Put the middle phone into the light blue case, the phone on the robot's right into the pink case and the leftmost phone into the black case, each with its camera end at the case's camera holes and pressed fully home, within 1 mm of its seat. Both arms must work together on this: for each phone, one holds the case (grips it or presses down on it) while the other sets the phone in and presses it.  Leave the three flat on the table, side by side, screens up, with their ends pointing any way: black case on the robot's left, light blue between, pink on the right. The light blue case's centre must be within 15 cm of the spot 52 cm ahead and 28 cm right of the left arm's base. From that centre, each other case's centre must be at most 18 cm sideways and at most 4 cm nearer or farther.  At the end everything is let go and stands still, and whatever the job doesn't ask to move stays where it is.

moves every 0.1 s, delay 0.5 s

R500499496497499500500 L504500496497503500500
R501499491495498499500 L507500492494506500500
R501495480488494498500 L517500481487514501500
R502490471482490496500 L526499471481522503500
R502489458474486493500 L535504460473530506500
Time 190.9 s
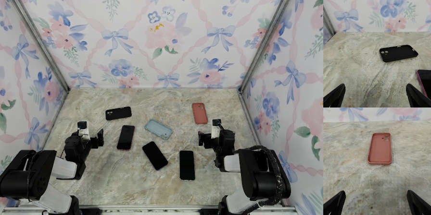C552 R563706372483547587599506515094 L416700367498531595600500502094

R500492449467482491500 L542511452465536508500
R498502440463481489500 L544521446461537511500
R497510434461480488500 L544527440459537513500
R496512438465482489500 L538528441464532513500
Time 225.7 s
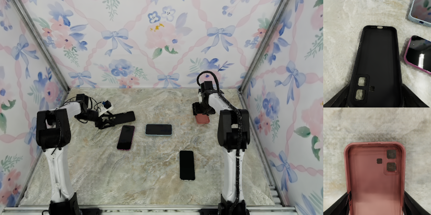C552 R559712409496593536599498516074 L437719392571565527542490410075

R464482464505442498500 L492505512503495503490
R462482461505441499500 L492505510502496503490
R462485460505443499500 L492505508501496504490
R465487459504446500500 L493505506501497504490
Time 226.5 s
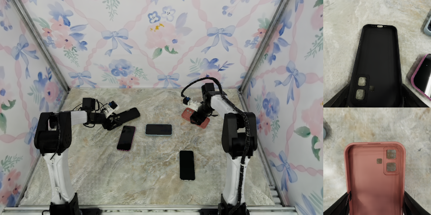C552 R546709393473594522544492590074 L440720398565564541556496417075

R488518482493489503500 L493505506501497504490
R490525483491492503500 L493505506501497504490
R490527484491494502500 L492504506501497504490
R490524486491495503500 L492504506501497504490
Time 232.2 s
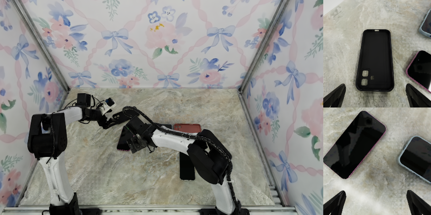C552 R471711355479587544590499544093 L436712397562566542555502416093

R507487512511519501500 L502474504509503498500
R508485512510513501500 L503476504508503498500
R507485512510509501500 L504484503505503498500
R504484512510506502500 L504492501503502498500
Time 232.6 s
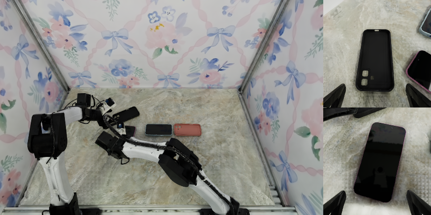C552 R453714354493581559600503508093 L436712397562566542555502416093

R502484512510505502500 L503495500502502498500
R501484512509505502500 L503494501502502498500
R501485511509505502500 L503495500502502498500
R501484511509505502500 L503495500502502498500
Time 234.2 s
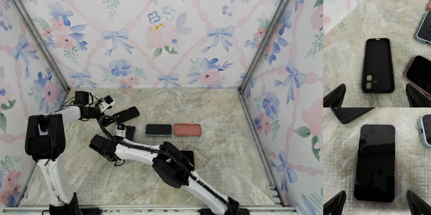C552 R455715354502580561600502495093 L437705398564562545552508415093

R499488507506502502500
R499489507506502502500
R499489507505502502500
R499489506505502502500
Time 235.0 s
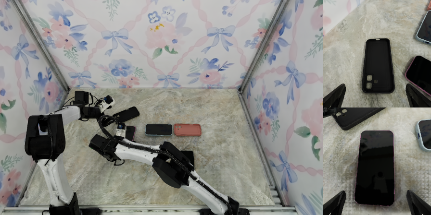C552 R455713355502577564600503493093 L437705398564562545552508415093

R498500512504503500500 L502514502497500500500
R497508514503503498500 L503526503495500500500
R499517516502504496500 L503537504492500500500
R504523514501504494500 L503545504491500499500
R508523512501504494500 L503545503491500499500
R509516512502503495500 L503540502492500499500
R508510512502503496500 L503534503493500500500
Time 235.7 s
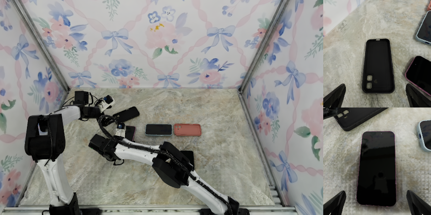C552 R453714356501577564600504493093 L437705398564562546552508415093

R508510511501503497500 L503530504494500500500
R508510510501503497500 L503529503494499499500
R509510508501503497500 L503524502495499499500
R509510508501503497500 L503519502496499500500
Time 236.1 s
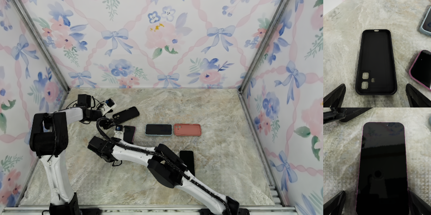C552 R452720357505577564600500493093 L437716397565565541552501415093

R509510508501503497467 L503517501496499500474
R509510508500503497467 L502517501495499500474
R508510507500502497482 L502517501495499500486
R508510506500502497487 L502517500495499500493
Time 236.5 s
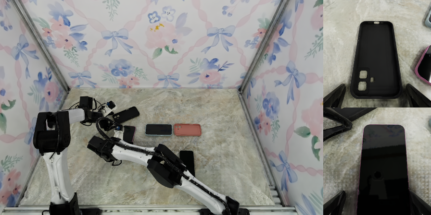C552 R452721358505577564600500492093 L437720398565565539552500415093

R508510506500502497487 L502517500495499500493
R508510506500502497487 L502517500495499500493
R508509506500502497490 L502517500495499500490
R508509506500502497490 L502517500495499500490
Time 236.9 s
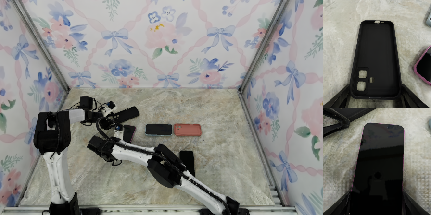C552 R452720358506576565600500491073 L437720398565565540552500415074

R508502506500502497490 L502511500496499500504
R508495505 L501504499498499501500
R509476506500501498490 L501488498501499501500
R508457505 L501472498505499502500
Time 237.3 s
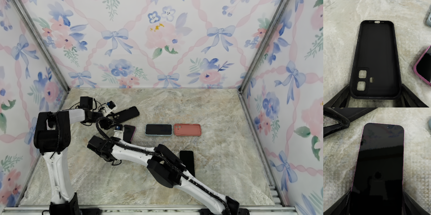C552 R452720358506576565600500491073 L437720399565565540552500415074

R512443505502493500490 L503457494508503502500
R514430504503485503490 L505444492511506502490
R523440501503471503490 L510453479509519503504
R520439505505460509490 L515470463506531503500
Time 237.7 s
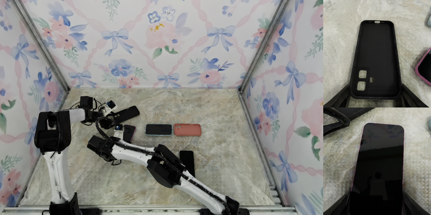C552 R453720358507577564600498491073 L437720399565564540552500415074

R514446510507452513490 L518487454502537504500
R507454512508447515490 L519495449500539503490
R501460511509443516490 L517509453496533502490
R500463506509440515490 L516522457492527500504
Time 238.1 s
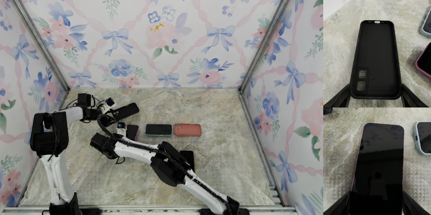C552 R462715356508580559599489502073 L437709398566563542549507413074

R500461503509439515490 L512528466490518499500
R501458501510438516490 L509526475490511498500
R500459499510438517490 L507520484491506497500
R502462495510438516490 L506518489492504497490
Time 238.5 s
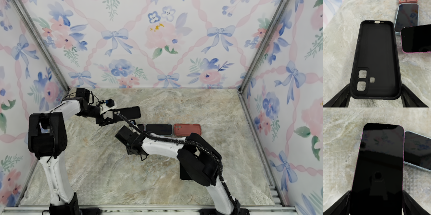C552 R478711355482584550590494543073 L441703390572565523517515403074

R491467494510441516490 L504521491492503498490
R480472492510443516490 L503526491492503500504
R459479496509454516490 L502525492492502501500
R445485498508466517490 L501523492493502501500
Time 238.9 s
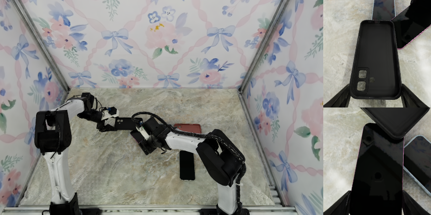C552 R488712356457586528559503580073 L443711384575566508504508400074

R449484498507478516490 L501517492494502502490
R459485497506486513490 L501510493496502502490
R471481499505490511490 L501505495497502501504
R477478504505493511490 L501504494497502501500
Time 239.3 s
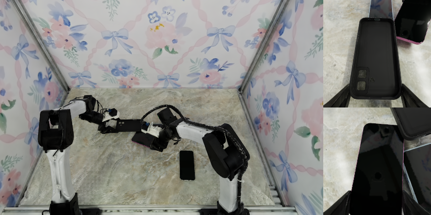C552 R491712357446584505519506598073 L444716383577564504503503400074

R480476505505494511490 L501504494497502501500
R482477503505494511490 L502506493496502501500
R483478502504494510490 L502506493496501501500
R483479502504494510490 L502506492496501501500
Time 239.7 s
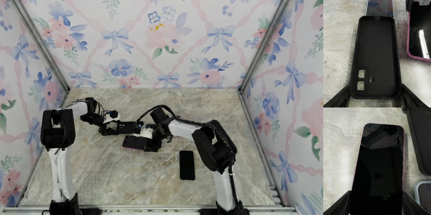C552 R482715355442581498505506600073 L444719383577564503503500400074

R483478502504495510490 L501506492496501501500
R483479502504495510490 L502506491495501501490
R483479502504495510490 L502506491495501501504
R483479502504495510490 L502506491495501501500
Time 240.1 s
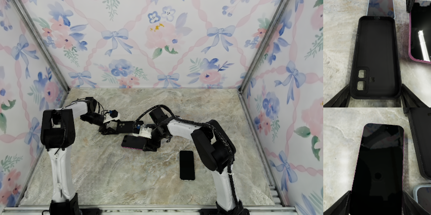C552 R482714356441581499504505600073 L444719383577564503503502400074

R483478502504495510490 L502506491495501501500
R483478502504495510490 L502506491495501501490
R484480502504495509490 L502506491495501501490
R485481502504495509490 L501506492496501501504
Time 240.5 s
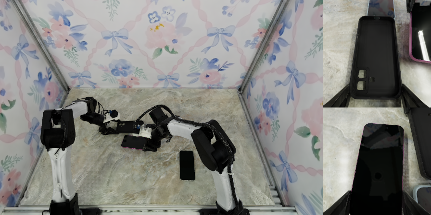C552 R482714356441581499504505600073 L444719383577564503503502400074

R486481502504495508490 L501505492496501501500
R486481502504496508490 L500504494497501501500
R487482502503496508490 L500503495
R487482501503496508490 L500503496
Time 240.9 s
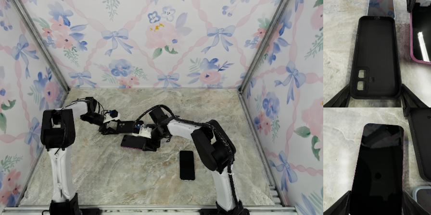C552 R481714356440580498503505600073 L444719383577564503503502400074

R487482501503496507490 L500502496
R487483501503496507490 L501502496
R487482502503496507490 L501501497
R488483501503496507490 L500501497
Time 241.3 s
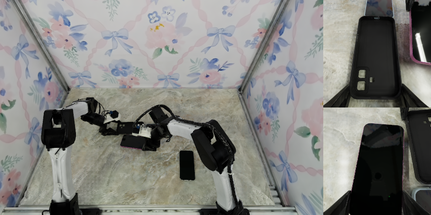C552 R481713356439580498503504600073 L444720382576565501502499400074

R488483501503496507490 L500501497499501500490
R488484500503496507490 L500501497499501500504
R488484500503496507490 L500501497
R489484508503495506490 L500502499
R489484515503494505490 L500502500
R491483531502491504490
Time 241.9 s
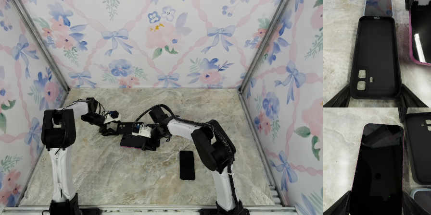C552 R480713356439579499503504600073 L444720382576565501502499400074

R496486541501490502490
R502489547500489500490 L500502499500500500517
R507491545499488498490 L500502499500500500517
R501496531497488498490 L500502499500500500511
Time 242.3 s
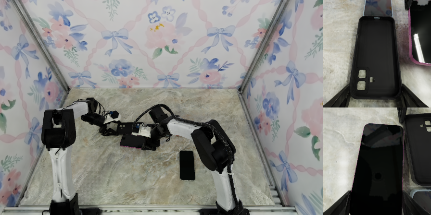C552 R479712358439579499501502600073 L444720382576565501502499400074

R494501517495489498490
R492504499493491499490 L500502499
R490504488493493500490 L500502499
R493499483493495501490 L500502498
